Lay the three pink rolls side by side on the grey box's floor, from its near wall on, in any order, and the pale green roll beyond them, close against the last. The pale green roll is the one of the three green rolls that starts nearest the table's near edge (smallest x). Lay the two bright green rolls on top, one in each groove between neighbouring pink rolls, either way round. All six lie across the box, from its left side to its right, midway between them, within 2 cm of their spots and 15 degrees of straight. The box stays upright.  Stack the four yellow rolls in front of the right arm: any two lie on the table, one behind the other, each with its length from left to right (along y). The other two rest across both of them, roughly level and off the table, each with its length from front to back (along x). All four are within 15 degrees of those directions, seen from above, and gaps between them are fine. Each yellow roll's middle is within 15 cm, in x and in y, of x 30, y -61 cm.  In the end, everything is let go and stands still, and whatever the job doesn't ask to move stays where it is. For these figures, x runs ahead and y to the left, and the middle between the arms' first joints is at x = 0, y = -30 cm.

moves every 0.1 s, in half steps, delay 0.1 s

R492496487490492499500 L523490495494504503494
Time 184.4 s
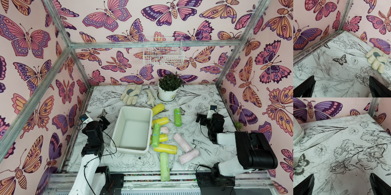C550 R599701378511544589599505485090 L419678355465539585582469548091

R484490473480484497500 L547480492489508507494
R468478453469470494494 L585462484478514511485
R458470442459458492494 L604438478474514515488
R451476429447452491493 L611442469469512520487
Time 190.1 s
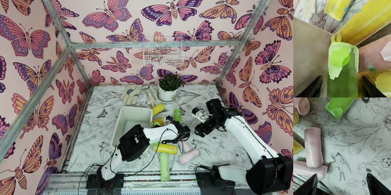C550 R577687341486597520580499559079 L511703345455573551578560482066

L501508494
L501508494
L501508494
L501506494
L501508494
L501506494
L501506494
L501506494
L501508494496500499460
L501506494496500499460
L499502496498500502473
L496496501501502504478
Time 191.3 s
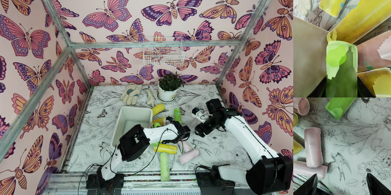C550 R577687341486597520580499559079 L511704344457576548579558481042

L496496501503502505479
L496496501503502505479
L496494501
L510476501
L524456499
L536416499506502497490
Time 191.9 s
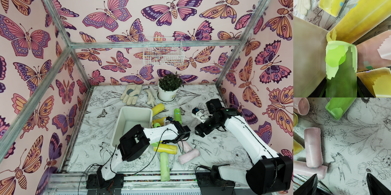C550 R577687341486597520580499559079 L511704344456576548579558481042

L540378500512500488490
R483508492 L514346498518500474490
R464516483 L488332500523500465490
R434532465500504500493 L437338499520502460490
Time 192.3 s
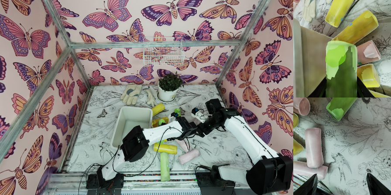C550 R575687341486597520580499560079 L518692344461577550582554481042

R418546450500510500493 L409340501519504452490
R411556443500514500494 L382378506510504455490
R412558451504520501500 L375416513504506456490
R443576474504522501500 L379450515500508460490
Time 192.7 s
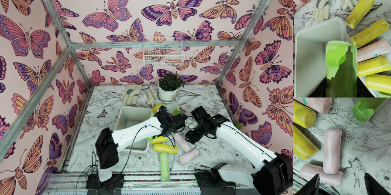C550 R560693332485597518577500564071 L500673342475581552590539482042

R471590492506524501500 L385464512497512461490
R497592510506522499500 L391464515500514456490
R502586514506514499500 L390462519502518454490
R498568516508508501500 L390462521507520452490
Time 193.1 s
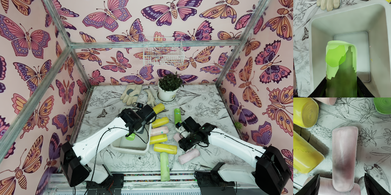C550 R555707328488598517581500558071 L474671341486588545595524482042

R498558516508506503500 L394462524511522451490
R500538512508504501500 L400466524513526451490
R503522508506502501500 L401466529515528452490
R505510507506502501500 L409464532519532452490
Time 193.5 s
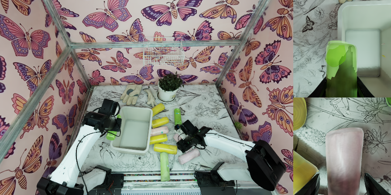C550 R554714329487597519582500557071 L449670341505592540599501486042

R508510501 L413464532523536453490
R510510497 L440462528526536461490
R513510496 L460452529530536472490
R511508495 L492448525532532484490
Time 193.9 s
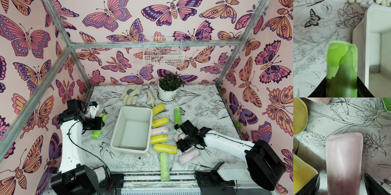C550 R553715330486597521582500557071 L430672343527589537596477486042

R506504499 L507448521529524494490
L512454518526516500490
L505458519522510501490
L501458520522506503490
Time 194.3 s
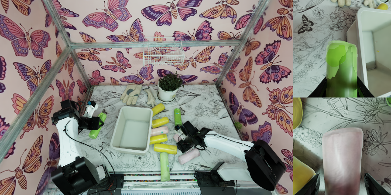C550 R554716329487597521583499556071 L430671344536585538593471476042

L499458520522504503490
L498466518518502502490
L498476512514500502490
L497484508510500503490
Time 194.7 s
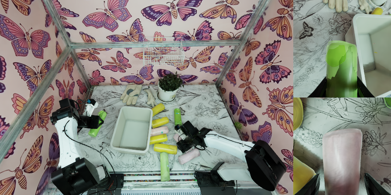C550 R554716330487597521583499556071 L431667345537583542592473472042

L497492506506500503490
L497496504
L497500504
hold
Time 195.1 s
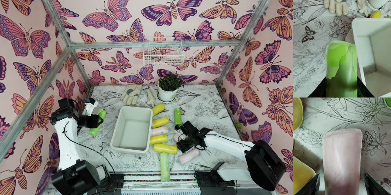C550 R554716330487597521583499556071 L430666346537582545592474471042

hold
hold
hold
R500500500500500500460
R500500498500500500460
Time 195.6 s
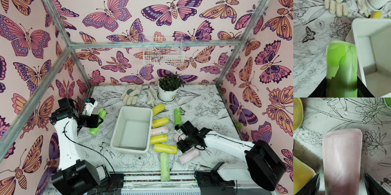C550 R554716330487597521583499556062 L430665346537581545592475471042

R500500500500500500468
R500500500500500500480
R502500500500500500481
R500500500500500500481
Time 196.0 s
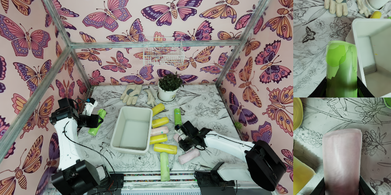C550 R554716330487597521583499556040 L430665346537581545592475471042

hold
R500474498
R500448500
R484408502500494502490
R463378507501488504490
R433370503499474508490
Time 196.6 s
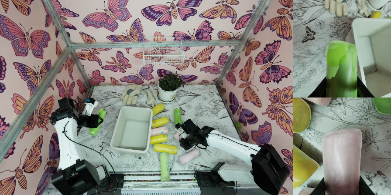C550 R554708330486596522582499557040 L430665346537582545592475471042

R413378490495464507490
R402390482493458507490
R398398482491454507490
R393404483491452507490
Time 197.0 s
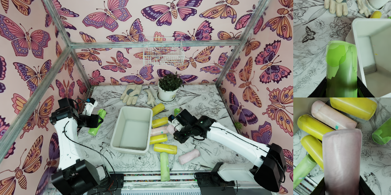C550 R539686333477594523572501569040 L430665346537582545592475471042

R389404485491450509490
R375424485490448511490
R363444483490446511490
R353476482488446511490
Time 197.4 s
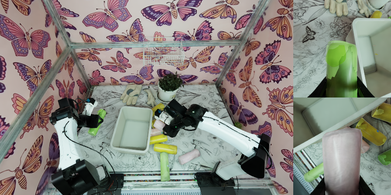C550 R520671333467593516555505584040 L430666346536582545592475471042

R345496482488448511490
R343508484488448512490
R340510486490448515490
R349524485488452512490
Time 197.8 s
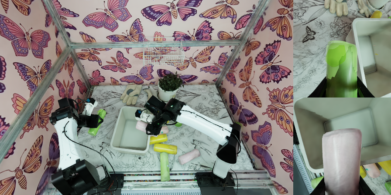C550 R496670333461592503533511594040 L430666346536582545592475471042

R359540480487454508490
R409580471483466494490
R453612463480476483490
R489632460479486475490
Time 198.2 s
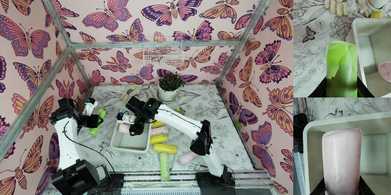C550 R475678333459591492515515598040 L430666346536582545592475471042

R495634465481490475490
R491634475486492484490
R487634480489494490490
R487620480494494497490
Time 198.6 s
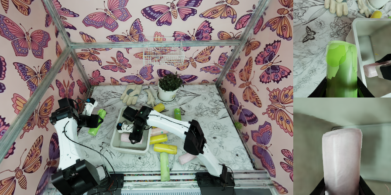C550 R476698329472595483515521597040 L430666346536582545592475471042

R478606481497496504490
R472576472499496508490
R469550463499496508490
R472526472499498508490
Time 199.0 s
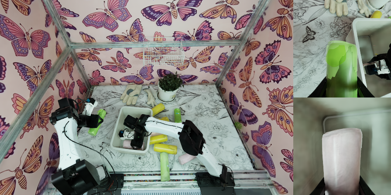C550 R477713325475595481515523596040 L430666346536582545592475471042

R476512483499498506490
R485506492
R490504497
R492504497
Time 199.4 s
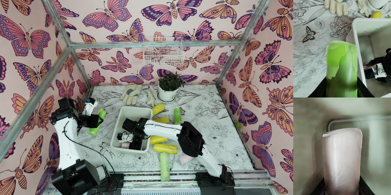C550 R475714323473595482513522597040 L430666346536582545592475471042

R493506495
R495506495
R495504495
R497506495
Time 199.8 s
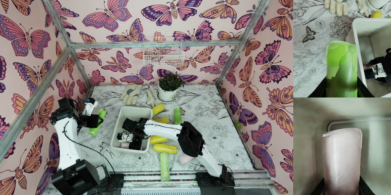C550 R474714323473595482513522597040 L430666346536582545592475471042

R497506495
R497504495
R497502495
R496500497
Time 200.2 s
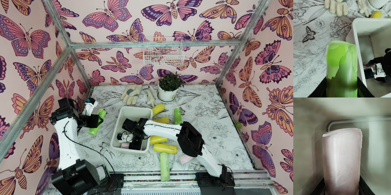C550 R474715323473594481513523596040 L430666346536582545592475471042

hold
hold
hold
hold
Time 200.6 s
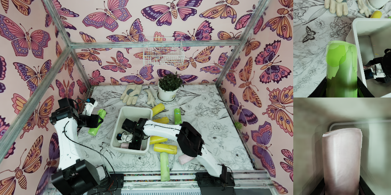C550 R474715323473594481513523596040 L430666346536582545592475471042

hold
R504502503500500500514
R503504505500500500513
R503504505500500500510
R503504506
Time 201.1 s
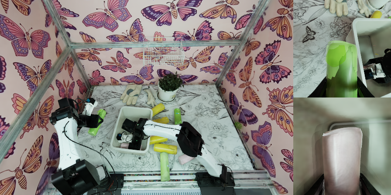C550 R474715323472594481513523596051 L430666346536582545592475471042

R502478514
R499452520
R498410526503500505500
R505386525505498507500
